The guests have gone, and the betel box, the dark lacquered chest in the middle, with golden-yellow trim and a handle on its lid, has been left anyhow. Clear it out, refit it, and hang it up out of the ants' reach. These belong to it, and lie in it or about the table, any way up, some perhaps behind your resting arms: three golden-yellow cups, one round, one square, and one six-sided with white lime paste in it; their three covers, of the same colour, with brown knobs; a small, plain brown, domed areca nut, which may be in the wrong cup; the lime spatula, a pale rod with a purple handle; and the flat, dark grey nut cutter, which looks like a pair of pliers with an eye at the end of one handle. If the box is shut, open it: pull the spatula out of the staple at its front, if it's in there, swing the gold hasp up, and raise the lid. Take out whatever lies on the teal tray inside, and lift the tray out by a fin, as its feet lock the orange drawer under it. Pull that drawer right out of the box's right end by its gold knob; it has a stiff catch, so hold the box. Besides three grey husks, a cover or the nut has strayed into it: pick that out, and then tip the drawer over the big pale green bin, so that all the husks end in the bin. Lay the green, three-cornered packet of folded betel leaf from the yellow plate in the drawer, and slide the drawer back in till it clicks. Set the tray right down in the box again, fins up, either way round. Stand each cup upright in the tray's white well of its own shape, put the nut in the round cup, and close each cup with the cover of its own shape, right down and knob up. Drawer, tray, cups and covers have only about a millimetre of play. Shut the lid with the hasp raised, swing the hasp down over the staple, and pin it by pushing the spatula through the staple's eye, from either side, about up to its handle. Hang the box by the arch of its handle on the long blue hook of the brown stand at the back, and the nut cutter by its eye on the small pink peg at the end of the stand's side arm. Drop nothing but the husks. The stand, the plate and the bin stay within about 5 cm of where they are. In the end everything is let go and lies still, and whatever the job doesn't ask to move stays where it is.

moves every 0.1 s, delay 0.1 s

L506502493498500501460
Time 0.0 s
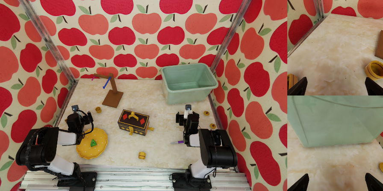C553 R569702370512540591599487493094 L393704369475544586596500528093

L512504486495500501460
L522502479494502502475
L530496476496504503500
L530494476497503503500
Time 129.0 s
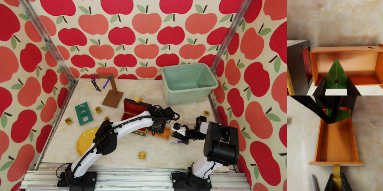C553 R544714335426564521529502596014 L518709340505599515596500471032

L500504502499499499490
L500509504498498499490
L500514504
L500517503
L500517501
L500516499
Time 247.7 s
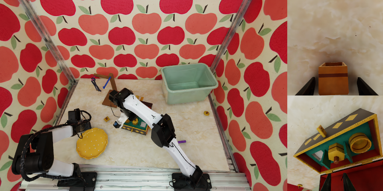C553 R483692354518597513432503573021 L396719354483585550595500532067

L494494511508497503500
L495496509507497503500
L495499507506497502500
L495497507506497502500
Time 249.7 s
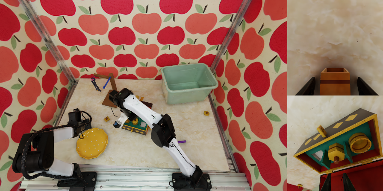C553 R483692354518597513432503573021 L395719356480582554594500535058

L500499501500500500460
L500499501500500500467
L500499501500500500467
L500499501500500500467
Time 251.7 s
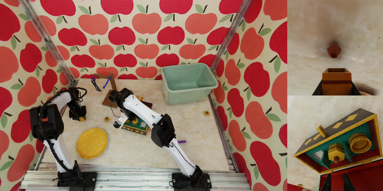C553 R483692354518597513432503573021 L393713362503599488594501534033

L505498486486500493490
L506498483488500494490
L507498481490500494490
L506499482491500495490
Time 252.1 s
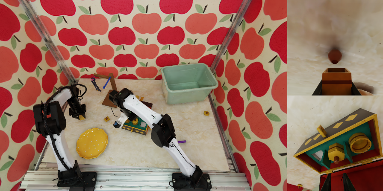C553 R483692354518597513432503573021 L392713363505598481594502534033

L506500484492500495490
L507496480490499495490
L507492477488499495490
L505487483491500496490
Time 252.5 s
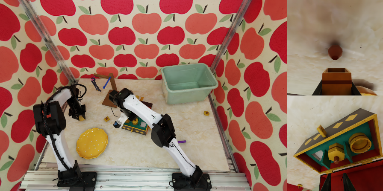C553 R483692354518597513432503573021 L393713361507597477594501534033

L504483491495500498490
L502485495498500498490
L502488497499500499490
L502491495
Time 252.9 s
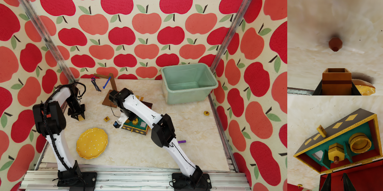C553 R483692354518597513432503573021 L393710360508597475594501534033

L502492495
L502492495
L503492495
L502492495
L502493495
L502493495
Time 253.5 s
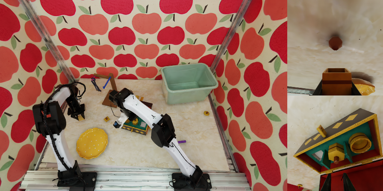C553 R483692354518597513432503573021 L393709360508596474594501534033

L502494497
L501495498
L501496500
L500496501
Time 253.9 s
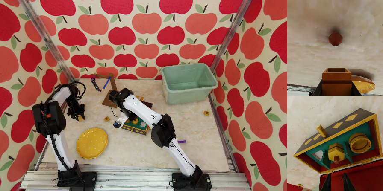C553 R483692354518597513432503573021 L394708359509596473594501534033

L500497501
L500497501
hold
hold
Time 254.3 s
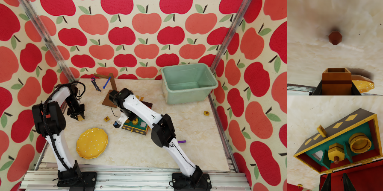C553 R483692354518597513432503573021 L394707359509596474594501534033

hold
hold
R497499500502505503500 L503500505506502499490
R495497500503510507500 L507498510511503498490
R496493499505517511500 L513493509518506498490
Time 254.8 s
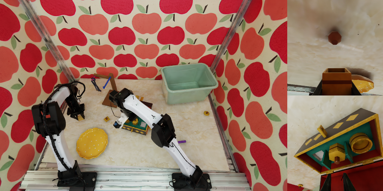C553 R484692353519597512433504574021 L394707359509597476594500533033

R493488501508522516500 L517489508523509498490
R488484506512525520500 L520487507526511498490
R481483514516527524500 L522486511528512498490
R478484524518527527500 L522487513528513498490
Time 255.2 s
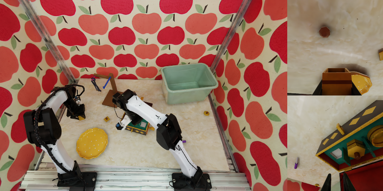C553 R491689345522597507447506585021 L398701358510599494596492526033

R478485531519527528500 L521488514527513498490
R485482537519526527500 L522487513527513498490
R490479539518525525500 L523486513527512498490
R492481534515522522500 L522484513528511498490
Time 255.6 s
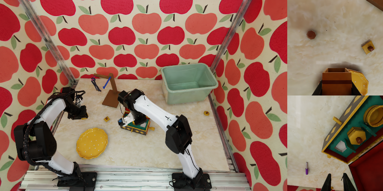C553 R496684344515598509470496595021 L405696357512598517598485512033

R491485528512518519500 L521483514529510499490
R482492519507514519533 L522484512530507500490
R474496513502512519533 L525484510530505501490
R468496506497513521519 L531484506530502501490
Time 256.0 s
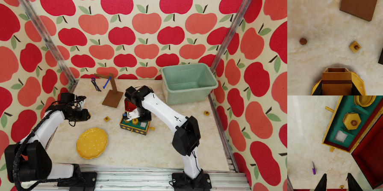C553 R502680344511599508487493599044 L412691354516591538599484499033

R465494502493514522500 L533482505531498500490
R463492503493514523500 L534484503530495499490
R463493506494514523500 L533485503528494498490
R465498507494513521500 L531484505526493497490
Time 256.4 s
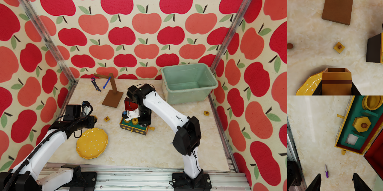C553 R500677338501600492501508600054 L426689347519578559598485488033

R467499507494512519500 L531484505525492496490
R468498507495511518500 L532483503525492494490
R470498506494511517500 L533482501525492493490
R473498508496509515500 L522482506522491493490
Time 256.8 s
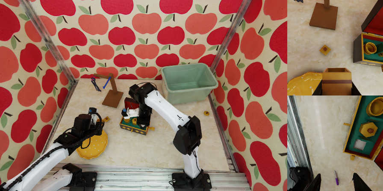C553 R497676335491598483509517598054 L437688342522568570598486483033

R474498506495509515500 L522479506522490492490
R475498504494509515500 L525479504523490491490
R475498502493509515500 L533478498524491491490
R478499504495508513500 L524480501520491491490
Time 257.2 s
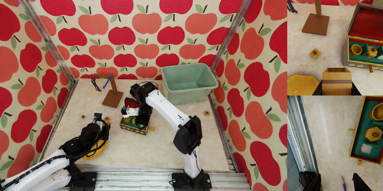C553 R494675333483596477515526595054 L447686338524557579597487480033

R479499502494508513500 L522477502521489489490
R479497501493508514500 L523478499521488488490
R479496499492509515500 L531480492522490488490
R480495502495508514500 L523481496518490488490
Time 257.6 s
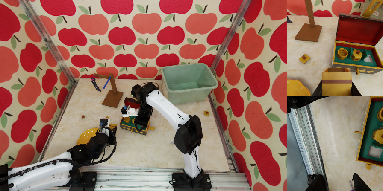C553 R493676329476591467521538590054 L460684332527542587596488476033

R480493501495508515500 L520478497519489487490
R479492501495508515500 L522476494519489486490
R478493500493509516500 L529478487520491487490
R479494504496508515500 L522481490517492488490
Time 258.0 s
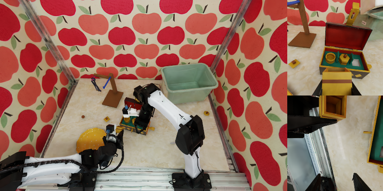C553 R492674325469586460525548584054 L470682328528528592596487475033

R480495503496508515500 L520483491516492489490
R481495504496508514500 L520485490514493490490
R481495504497508514500 L522491487513495492490
R480495507498507514500 L521490487511496492490
